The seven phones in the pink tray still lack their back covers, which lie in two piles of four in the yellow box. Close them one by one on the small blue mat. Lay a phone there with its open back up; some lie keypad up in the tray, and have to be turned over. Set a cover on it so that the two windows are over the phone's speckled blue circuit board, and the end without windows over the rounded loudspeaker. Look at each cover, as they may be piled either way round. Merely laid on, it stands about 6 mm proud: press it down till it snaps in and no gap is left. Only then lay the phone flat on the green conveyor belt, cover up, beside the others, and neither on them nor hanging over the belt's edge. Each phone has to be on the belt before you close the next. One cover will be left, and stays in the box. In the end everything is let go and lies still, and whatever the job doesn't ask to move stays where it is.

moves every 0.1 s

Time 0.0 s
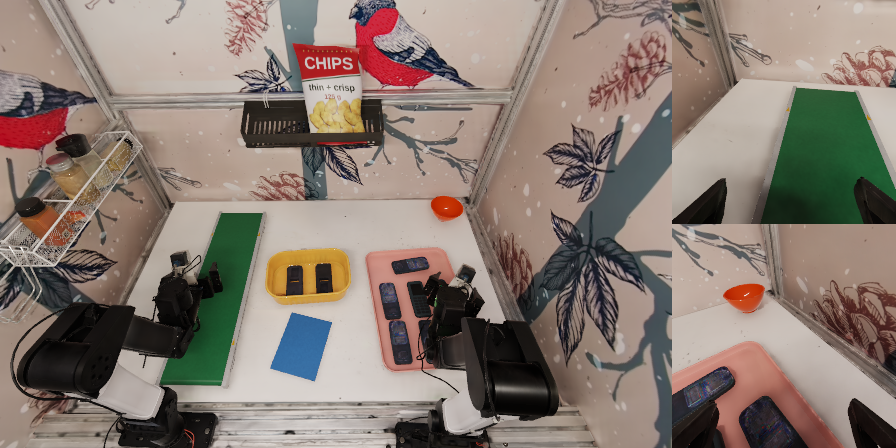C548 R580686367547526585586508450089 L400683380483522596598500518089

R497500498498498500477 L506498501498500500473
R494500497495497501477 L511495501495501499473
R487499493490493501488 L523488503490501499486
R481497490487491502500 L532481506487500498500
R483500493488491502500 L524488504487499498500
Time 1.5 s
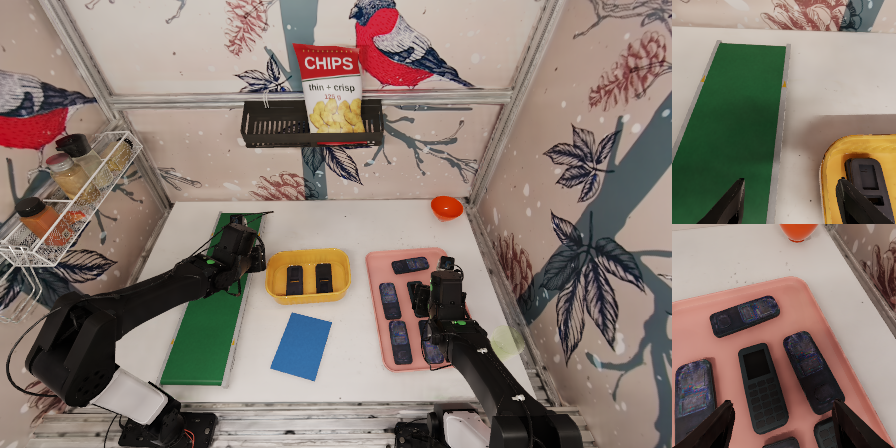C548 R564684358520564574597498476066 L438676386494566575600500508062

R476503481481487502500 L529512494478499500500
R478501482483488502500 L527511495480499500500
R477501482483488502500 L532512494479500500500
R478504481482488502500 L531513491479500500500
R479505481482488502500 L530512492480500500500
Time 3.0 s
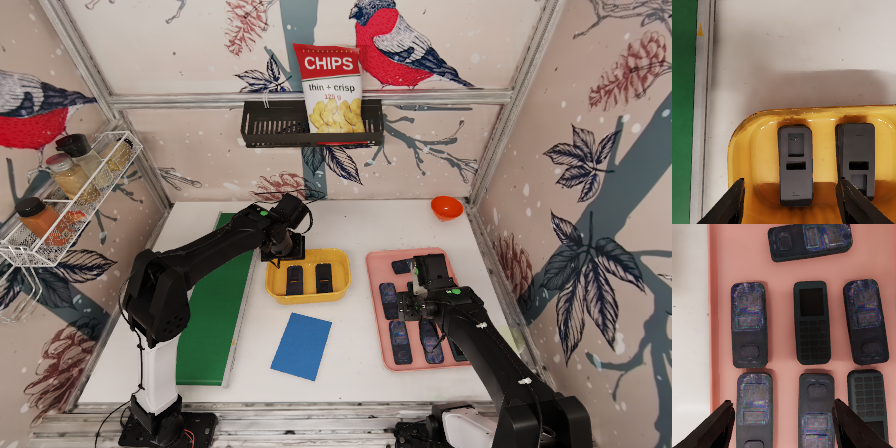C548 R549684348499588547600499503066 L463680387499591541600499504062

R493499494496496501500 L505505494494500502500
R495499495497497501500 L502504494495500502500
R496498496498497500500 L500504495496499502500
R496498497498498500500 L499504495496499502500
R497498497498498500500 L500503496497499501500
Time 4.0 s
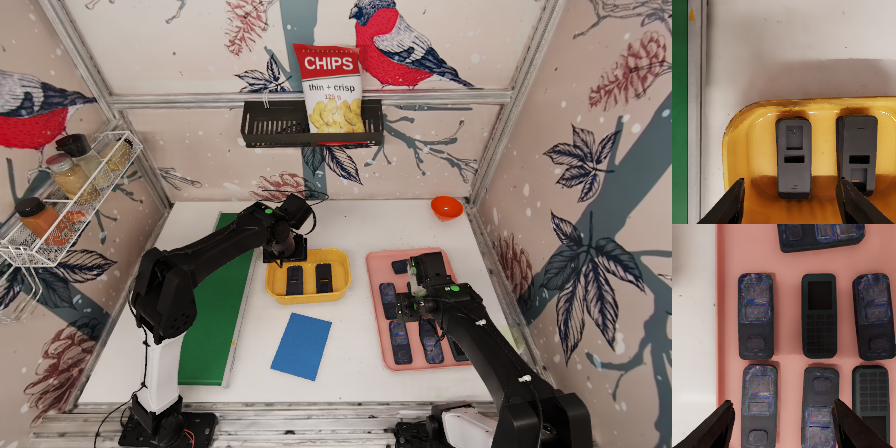C548 R548684347498590543600500506066 L464681386498593536600500505062

hold
hold
R497504495 L501503499
R494510489502501501500 L502507497501501499500
R490519479503502502500 L502511496
R489527471504504502500 L501514494502501499500
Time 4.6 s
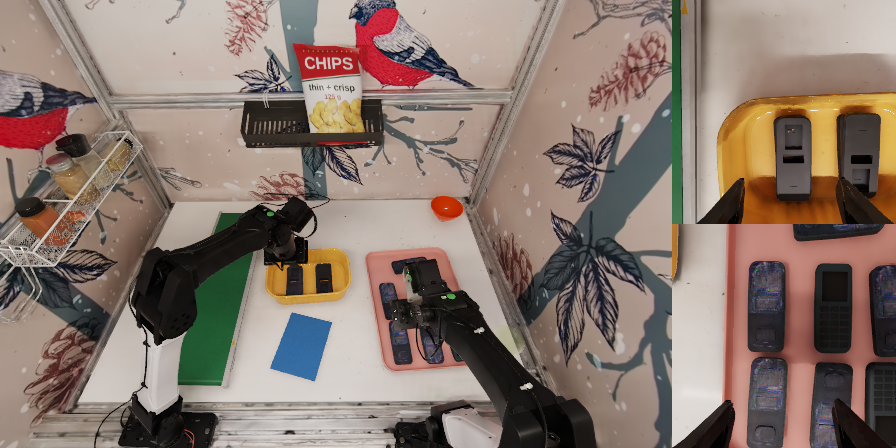C548 R544688342495590543600501509066 L464684385498593536600501504062

R490525474505506502500 L501509495503500498500
R493525482506507502500 L502507496504500497500
R497524489506508501500 L503502497505500496500
R499524492505508501500 L503499497506500496500
R500519495505508501500 L503496498506501496500
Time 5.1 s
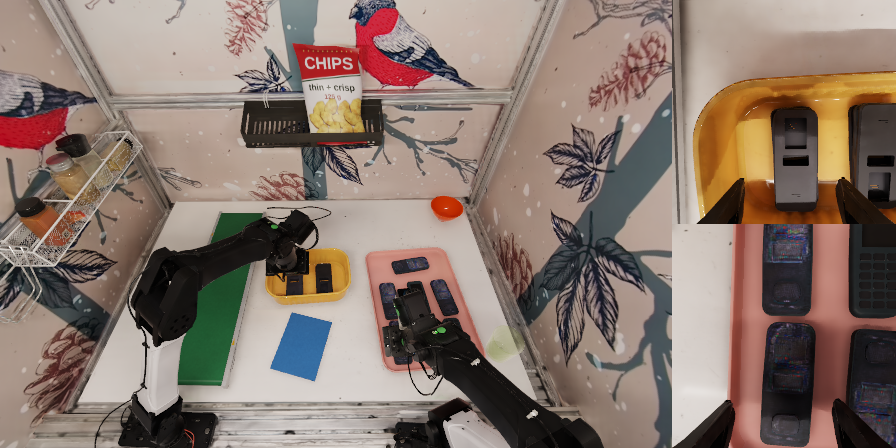C548 R540699333494589544600502509066 L465692382498594535600501504062

R502515500504507501500 L503495499506501496500
R504513503504506500500 L502495499506500496500
R505513504503505499500 L501495499506500497500
R505514503501505499500 L501495499505500497500
R505514502500504498500 L501494499505500497500
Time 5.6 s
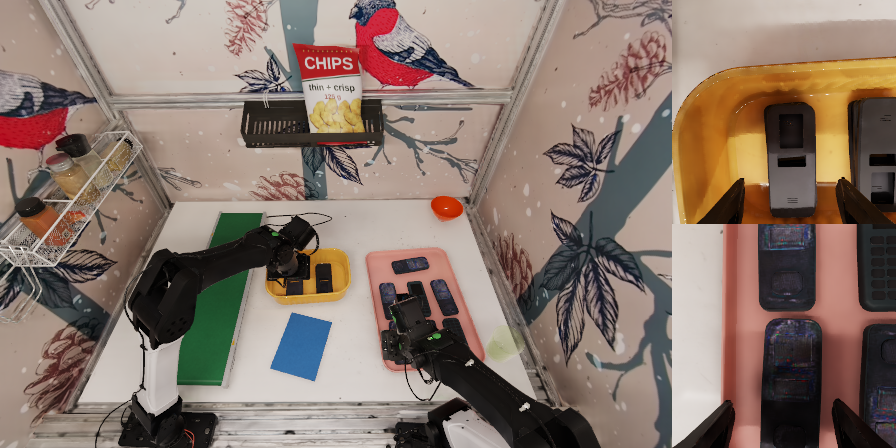C548 R539703333495589545600502507066 L466695380500593537600499503062

R505513501499504498500 L500494499505500497500
R505513500499504498500 L500494498505500497500
R505512500499504498500 L500493499505500497500
R506509499500504498500 L500491500505500497500
R506507499500504498500 L500489501505500498500
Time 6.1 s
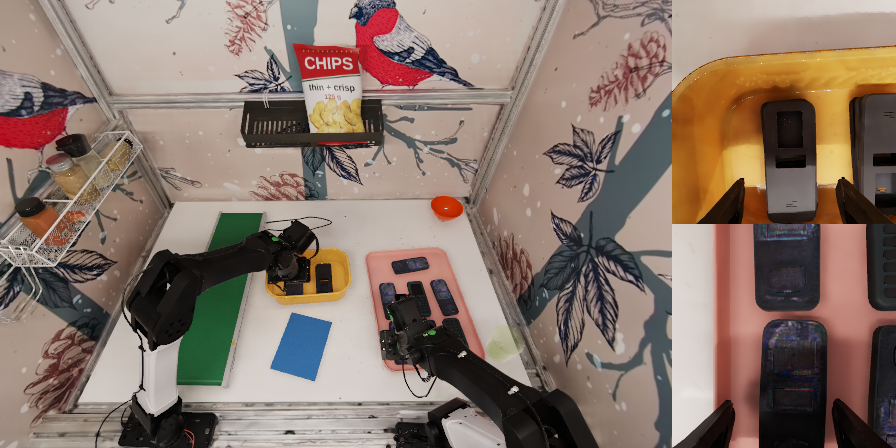C548 R539705333496590543600502506066 L466697380501593538600498502062

R506506499501503498500 L499488501504500498500
R506506498501503498500 L499488501504500498500
R506505498501503499500 L498489501504499498500
R506505498500503498500 L498490501503499499500
R505504498500503499500 L499494502
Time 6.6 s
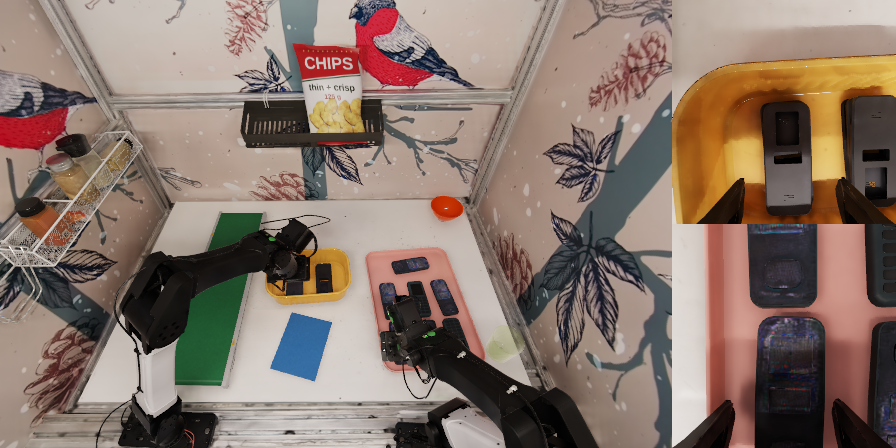C548 R540706333497590543600501505066 L466694380503591540600496503062

R503502500 L499499501
R502502499 L498501501
L498501501
hold
hold
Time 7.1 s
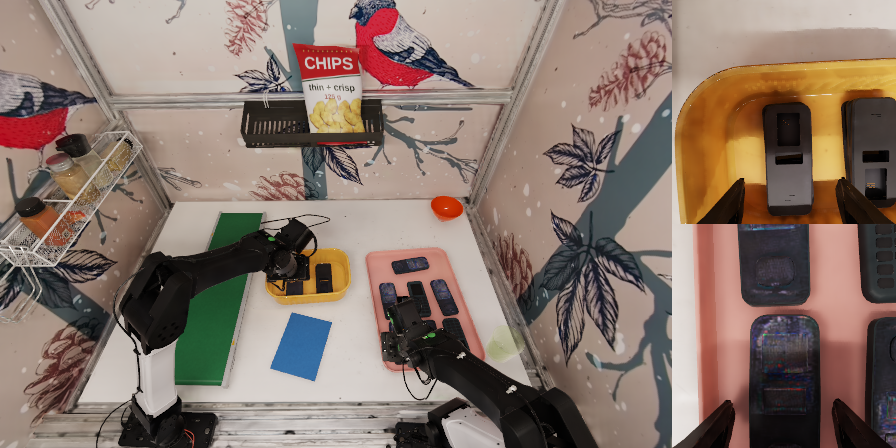C548 R541707333499590543600500503066 L466694380502591541600496503062

hold
hold
R500499500500500500471
R500499501500500500471
R500499501500500500485
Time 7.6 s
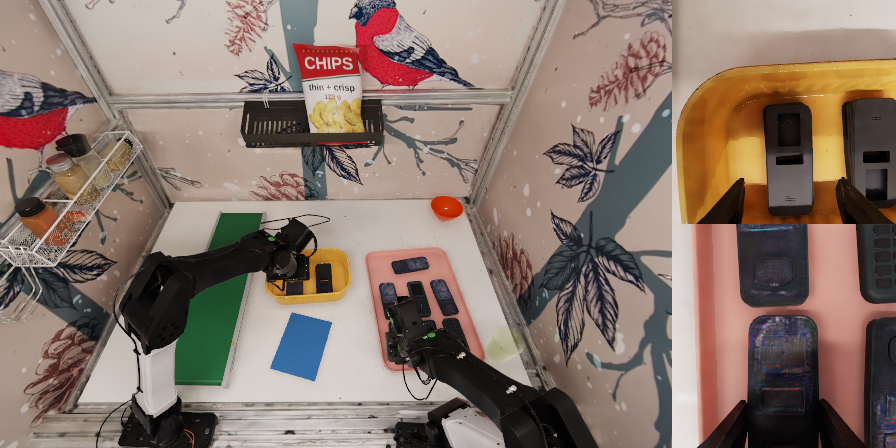C548 R541707333499590544600500503046 L466694380502591541600496503062

R499499500500500500492
R499499500500499500492
R500499500500500500492
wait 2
R499495502502500501490
R498490504505500502490
R498480505506500503490
R498472504506500503490
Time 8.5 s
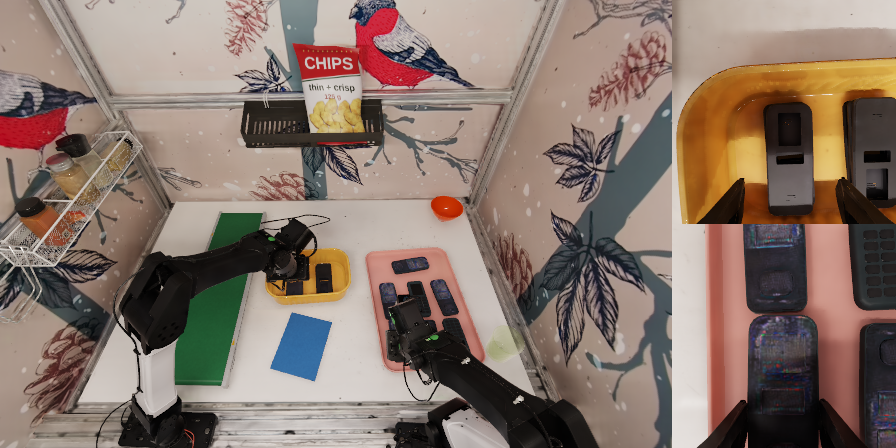C548 R540704333497588547600502503046 L466694380502591541600497503062

R490466500503502502490
R480461498501505501490
R481469496500506500490
R477484496498512499490
R476498495496516498490
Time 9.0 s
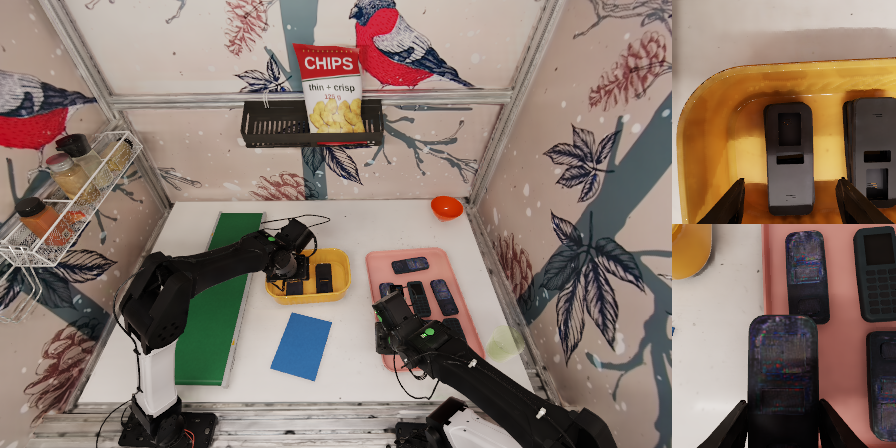C548 R531692333496587550600504501046 L466694380502591541600497503062

R467502497496518498490
R478499502500516499490
R477494505503518501490
R473494506503519501490
R463496504501519500490
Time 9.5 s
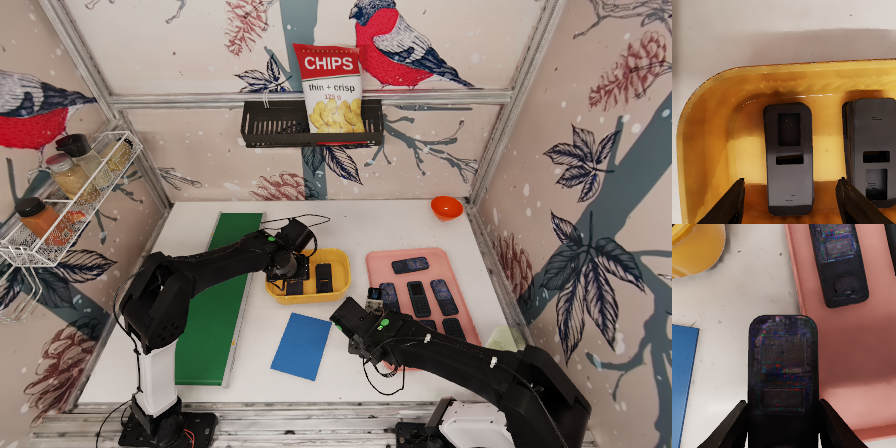C548 R517693331504589545599502486046 L466694380502591541600497503062

R460497503501520500490
R462497503501521500490
R465498502502521500490
R466499501501520500490
R467500499501519499490
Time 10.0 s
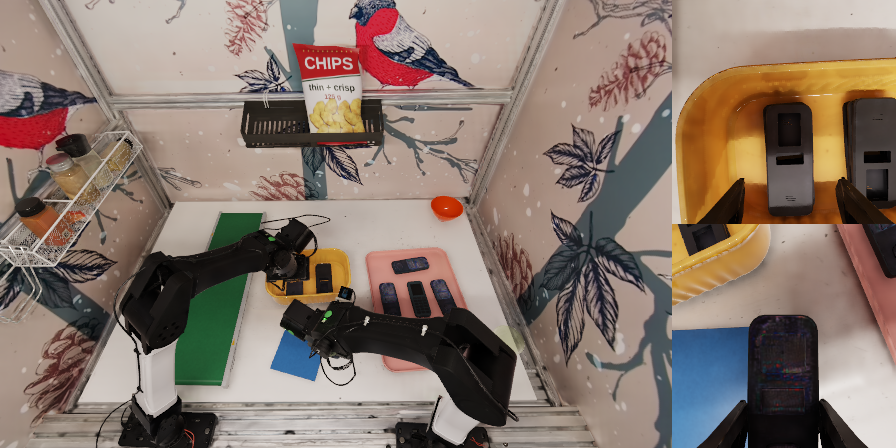C548 R496693332509590543594507467046 L466694380502591541600497503062

R466500499500519499490
R466500499500519498490 L501505500
R467501499500518498490 L501509500499500501500
R470503498500518497490 L500513500
R485504496500513496490 L501510500
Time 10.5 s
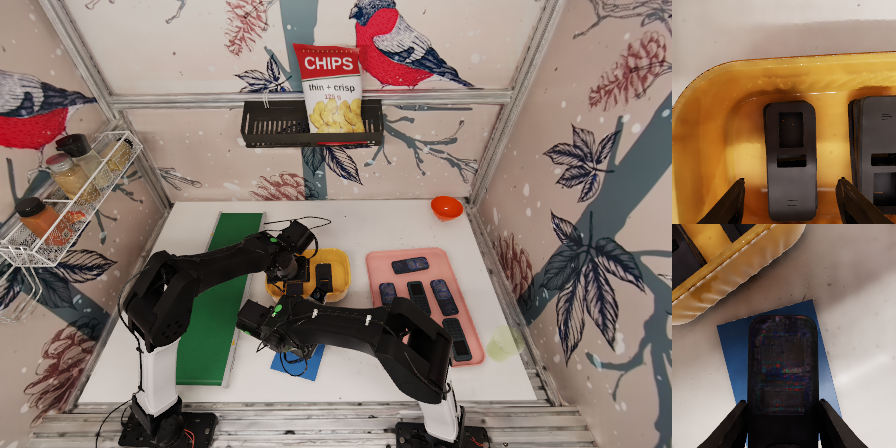C548 R477693332512591540585512449046 L466696380501592539600498503062

R493513496499511494490 L501508501499500500500
R499519496498509492490 L501508500
R496523498498507492490 L500510500499500501500
R497520497498505492490 L501508500
R502518496498503492490 L501507501
